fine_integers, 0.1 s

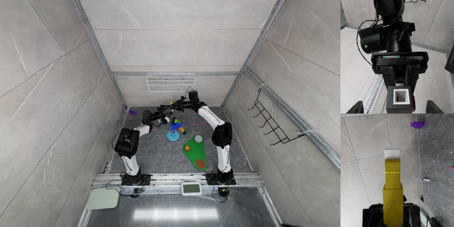R 476 39 298, 14 95 -27, -16 -25 -96, 17. L 423 61 309, 34 -92 18, -13 -24 -96, 67. Camera -122 65 910, 65 -1 -76, -1 -100 0
47605,3921,29820,-18275,2470,-208,1689,42320,6105,30892,-5339,18611,-23258,6720

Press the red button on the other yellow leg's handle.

47605,3921,29818,-18282,2478,-226,0,43150,5374,30476,-5918,18624,-23193,6756
